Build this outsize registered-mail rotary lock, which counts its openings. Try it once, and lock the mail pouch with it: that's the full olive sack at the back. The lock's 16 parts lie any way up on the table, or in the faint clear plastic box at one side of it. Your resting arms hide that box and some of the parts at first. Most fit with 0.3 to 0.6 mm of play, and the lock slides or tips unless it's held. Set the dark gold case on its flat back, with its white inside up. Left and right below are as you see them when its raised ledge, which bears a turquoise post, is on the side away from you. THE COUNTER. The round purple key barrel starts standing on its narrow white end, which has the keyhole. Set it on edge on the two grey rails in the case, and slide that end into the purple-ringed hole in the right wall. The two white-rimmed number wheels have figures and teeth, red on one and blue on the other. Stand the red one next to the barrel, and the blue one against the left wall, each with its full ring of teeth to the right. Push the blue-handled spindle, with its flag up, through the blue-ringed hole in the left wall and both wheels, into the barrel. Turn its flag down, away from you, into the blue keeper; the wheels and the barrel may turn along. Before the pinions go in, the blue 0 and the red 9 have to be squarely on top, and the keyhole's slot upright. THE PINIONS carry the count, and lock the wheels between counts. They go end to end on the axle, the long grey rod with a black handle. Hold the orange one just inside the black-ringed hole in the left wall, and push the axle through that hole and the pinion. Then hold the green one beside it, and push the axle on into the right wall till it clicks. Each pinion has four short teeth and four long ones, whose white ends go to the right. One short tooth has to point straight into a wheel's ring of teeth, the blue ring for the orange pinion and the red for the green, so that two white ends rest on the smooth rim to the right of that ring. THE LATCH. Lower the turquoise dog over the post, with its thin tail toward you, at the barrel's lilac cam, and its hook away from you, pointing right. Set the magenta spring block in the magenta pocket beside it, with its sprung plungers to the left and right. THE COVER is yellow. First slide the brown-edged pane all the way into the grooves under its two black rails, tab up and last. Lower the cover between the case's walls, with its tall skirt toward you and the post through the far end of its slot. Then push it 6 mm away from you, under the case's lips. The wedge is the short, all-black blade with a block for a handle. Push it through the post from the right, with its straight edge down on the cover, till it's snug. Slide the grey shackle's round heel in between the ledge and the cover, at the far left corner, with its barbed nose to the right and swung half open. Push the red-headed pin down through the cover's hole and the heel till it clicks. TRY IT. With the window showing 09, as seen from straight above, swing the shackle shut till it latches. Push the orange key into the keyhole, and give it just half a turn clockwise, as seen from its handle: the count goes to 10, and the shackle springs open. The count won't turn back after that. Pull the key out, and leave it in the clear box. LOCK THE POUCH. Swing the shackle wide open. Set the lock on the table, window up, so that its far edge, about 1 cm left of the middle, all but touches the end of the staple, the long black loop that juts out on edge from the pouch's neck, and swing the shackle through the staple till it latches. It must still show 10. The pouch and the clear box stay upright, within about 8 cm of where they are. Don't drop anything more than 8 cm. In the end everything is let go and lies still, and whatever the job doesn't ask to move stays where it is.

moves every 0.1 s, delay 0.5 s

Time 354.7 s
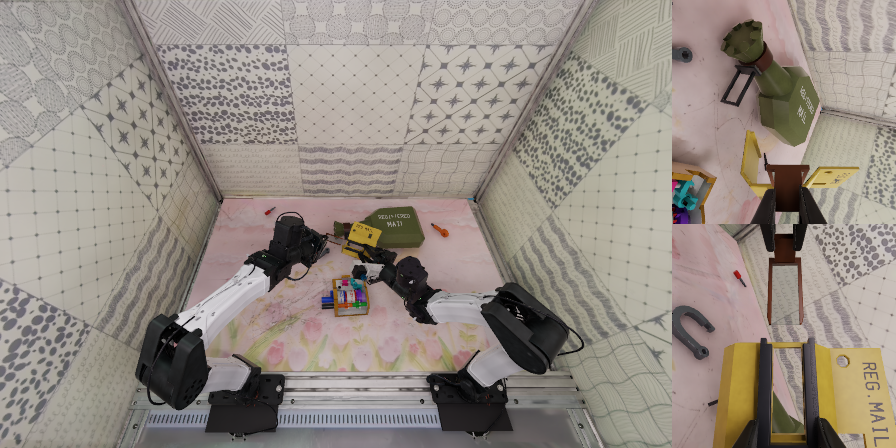C551 R518679365438512578534415540034 L490669368552552568534414539015

hold
hold
L501500499
L502500499
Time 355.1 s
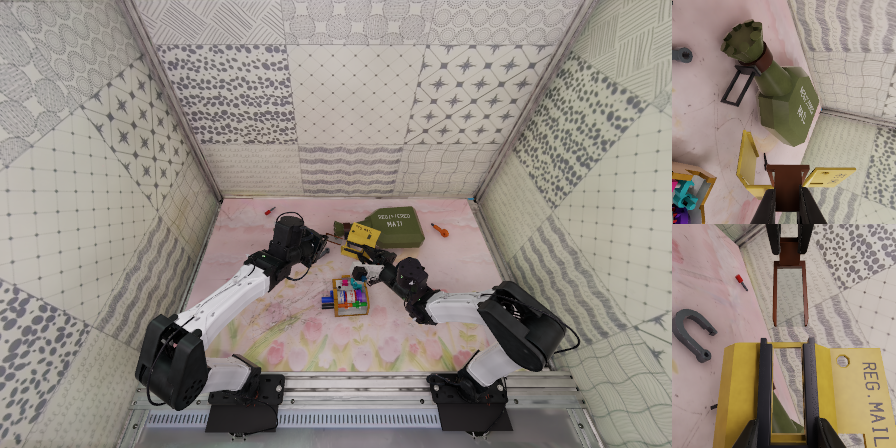C551 R518679365437510577534415540034 L489669368552552568534414539015

L503500498
L503500498
L502500498
L502500497
L501500498
hold
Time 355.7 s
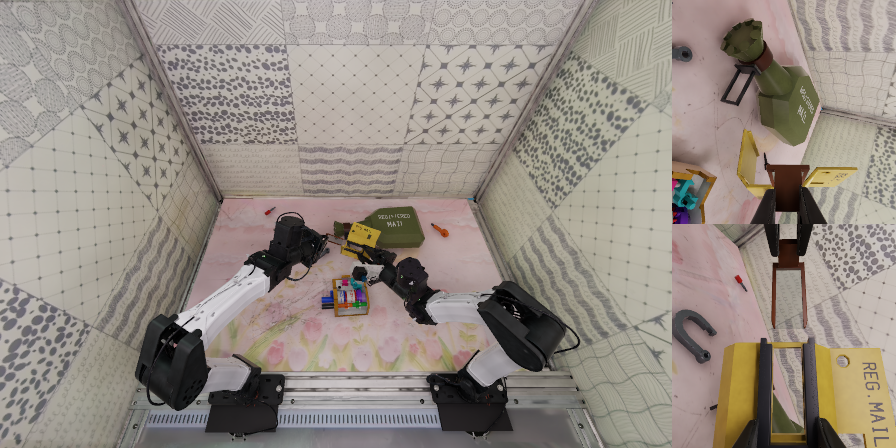C551 R518679365437510577534415540034 L490669367552552568534414539015

hold
hold
L501502500
L502502500
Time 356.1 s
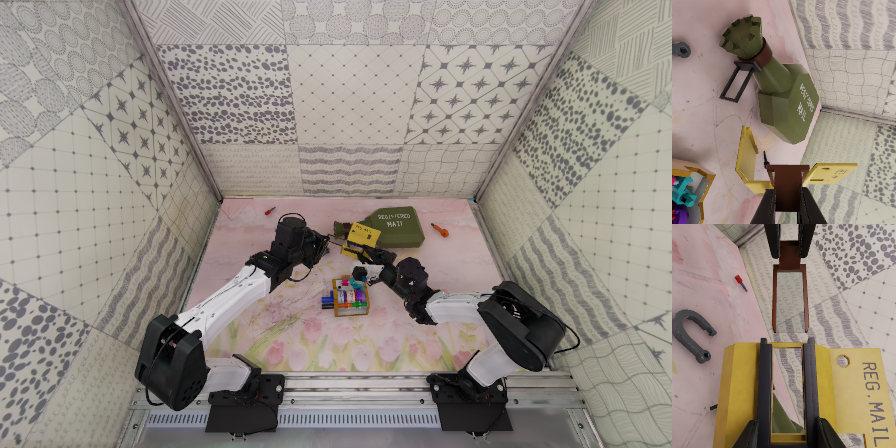C551 R518679365437510577534415540034 L491669367552552568534414539015

L503502499
L503502500
L503503500
L503503500
L503503501
L504502501
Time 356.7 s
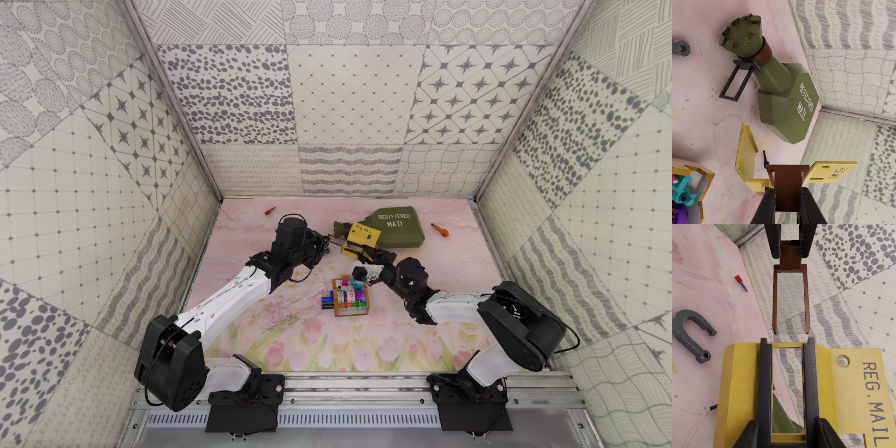C551 R518679365437510577534415540034 L491669366552552568534414539015

L504502502
L504502502
L505503501
L506503501
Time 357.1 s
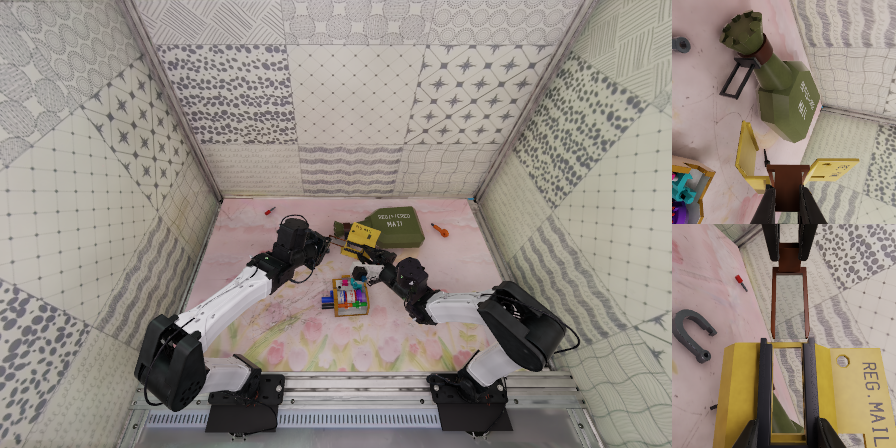C551 R518679365437511577534415540034 L492669366552552568534415539015

L507503501
L506502502
L505502503
L505502503
